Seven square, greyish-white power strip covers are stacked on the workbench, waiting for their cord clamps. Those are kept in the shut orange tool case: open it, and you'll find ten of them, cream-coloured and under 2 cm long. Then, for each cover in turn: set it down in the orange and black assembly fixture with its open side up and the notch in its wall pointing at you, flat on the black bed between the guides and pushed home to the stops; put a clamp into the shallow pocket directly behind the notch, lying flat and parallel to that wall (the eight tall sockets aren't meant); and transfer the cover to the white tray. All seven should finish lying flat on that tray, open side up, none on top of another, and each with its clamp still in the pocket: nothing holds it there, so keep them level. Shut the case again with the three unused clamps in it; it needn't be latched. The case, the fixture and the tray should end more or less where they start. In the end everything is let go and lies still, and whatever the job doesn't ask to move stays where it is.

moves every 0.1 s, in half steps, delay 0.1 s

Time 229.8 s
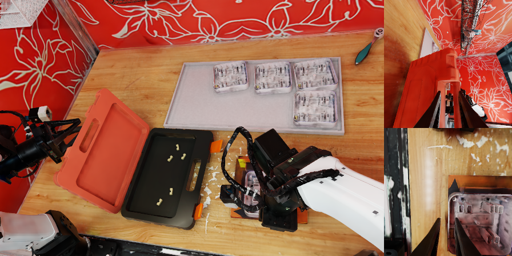C552 R498668307467594505516500599027 L398627359583513554518402495031

hold
hold
R500500502500500500483
R500500502500500500483
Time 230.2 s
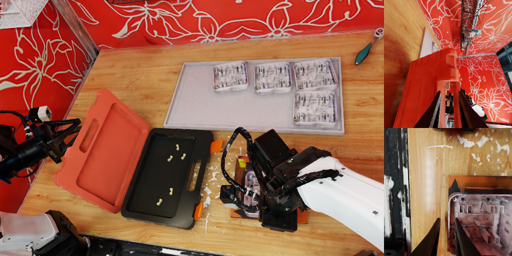C552 R498668307467594506516500599024 L398627359583513554518402495031

R500500502500500500480
R502502500498500500489
R503500495
R503496493496500499500
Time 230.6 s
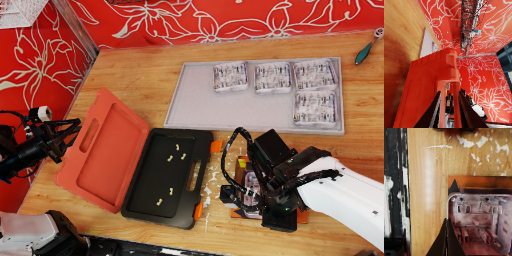C552 R498668308467594506516499599002 L398627359583513554518402495031

R504490487
R505484485495500497499
R504472479
R503460475495502497499
R502448477
R502442481496502499499
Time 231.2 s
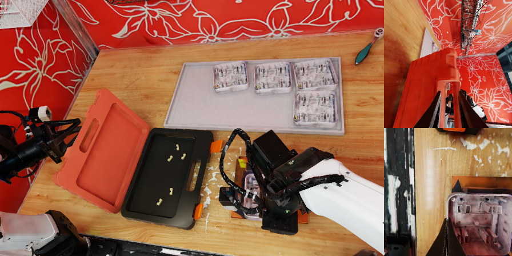C552 R498665305468594505515500599002 L398627359583513554518402495031

R502442491
R502440498498502498499
R498448519502512500499
R495456536506520501499
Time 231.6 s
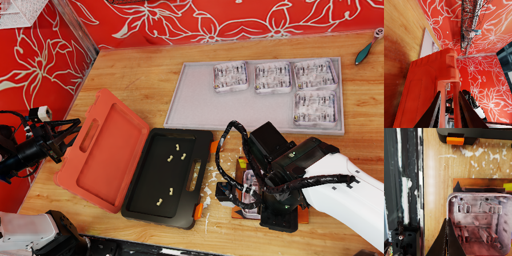C552 R498657305468595504517501599002 L398627359583513554518402495031

R490466565507550503499
R487474590505576503499
R485480619505596503499
R481480640507608505499
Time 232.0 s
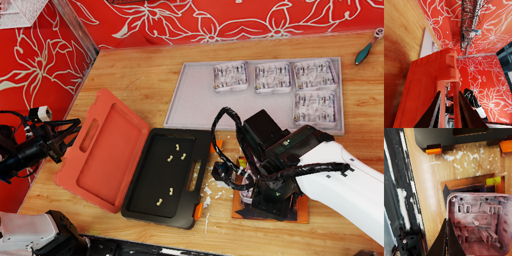C552 R497654312471595511538501592002 L398627359583513554518402495031

R484480654511612504499
R489478659513614506499
R499480657511616504499
R508480655511618502499
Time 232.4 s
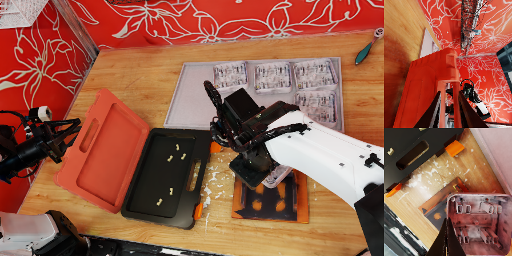C552 R494655331482596522579500561002 L398627359583513554518402495031

R517482658510616500499
R523482657510616498499
R526488642507604496499
R527492625505594497499
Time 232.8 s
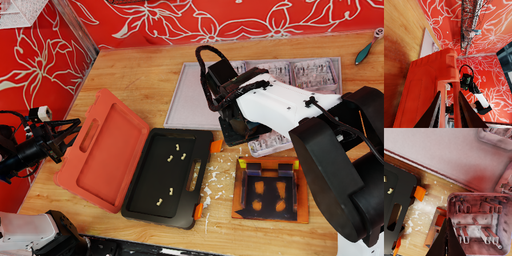C552 R493654356497595530599499511002 L398627359583513554518402495031

R525502605504562497499
R523508593502532498499
R527516584501514496499
R527522584501508496499
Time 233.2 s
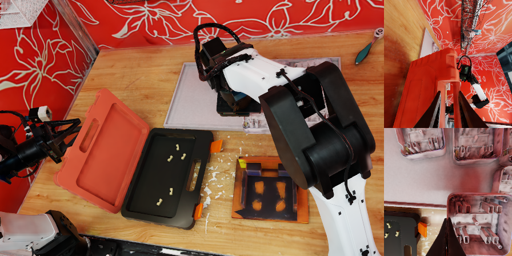C552 R494656373505595531598500482002 L398627359583513554518402495031

R523520575501504496499
R521518567503502495499
R516506542
R511498522
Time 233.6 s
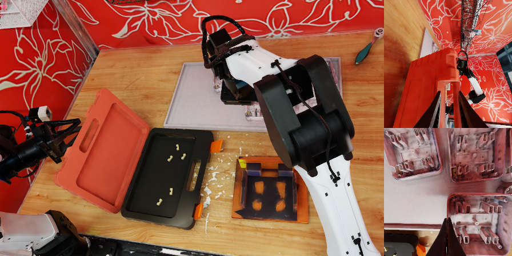C552 R497661385507595531598500478002 L398627359583513554518402495031

R509492513
R506490511
R506490511
R506490511
R508494509
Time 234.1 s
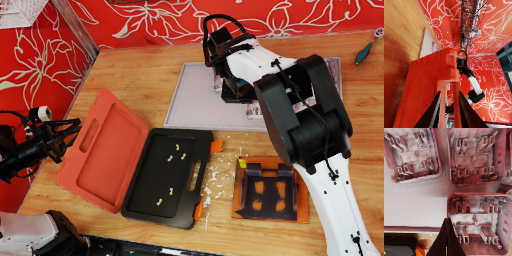C552 R497661386507595531598500478002 L398627359583513554518402495031

R509500504
R509504502
R506502501
hold
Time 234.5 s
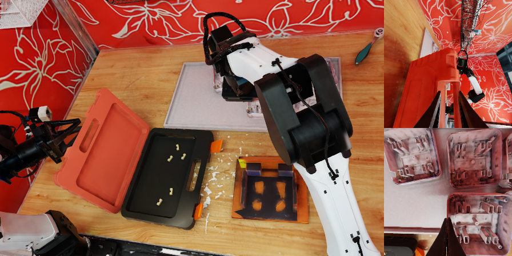C552 R498660387508594532598499479002 L398627359583513554518402495031

hold
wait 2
R499510504
R500520508504500501499
R500530508
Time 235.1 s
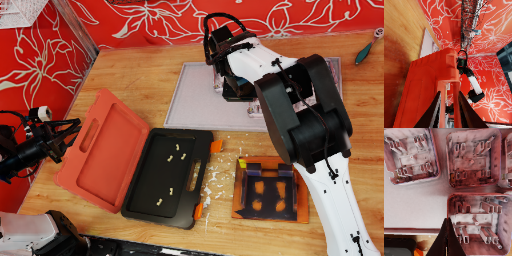C552 R498661387509594532598498479002 L398627359583513554518402495031

R499540506
R500542500
R500542500498500500499
R502534498
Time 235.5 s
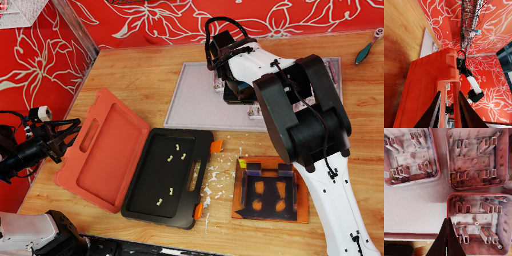C552 R498665387508594533598499479002 L398627359583513554518402495031

R501530496
R501522496
R501516496
R500510500
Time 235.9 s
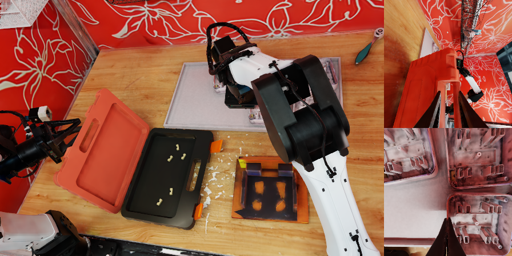C552 R498668387509594532598498479002 L398627359583513554518402495031

R500510498
R502510498
R501510496
R500508498
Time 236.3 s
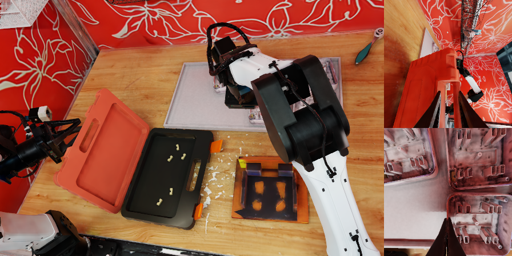C552 R498668387509594532598498479002 L398627359583513554518402495031

hold
hold
hold
hold
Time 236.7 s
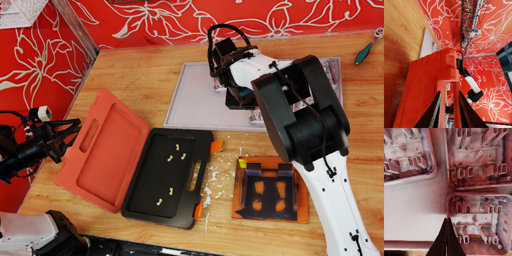C552 R499669387509594532598498478002 L398627359583513554518402495031

hold
R500498498498500500515
R500498498498500498515
R499498496498500498515
R499498496496500499505
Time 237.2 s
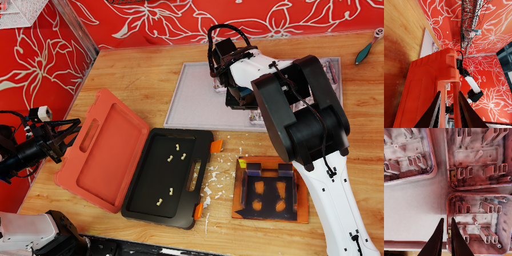C552 R499669387509594532598498478016 L398627359583513554518402495031

R501494494
R501492496
R501486494
R501478494
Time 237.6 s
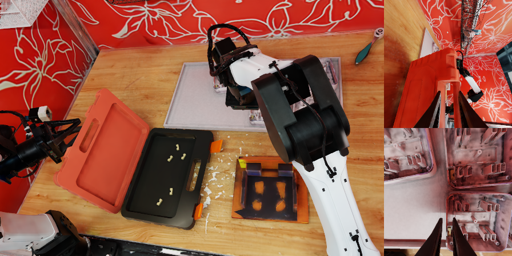C552 R499669386509595531598498478019 L398627359583513554518402495031

R499466496498500500500
R500454498
R498444500
R499442496
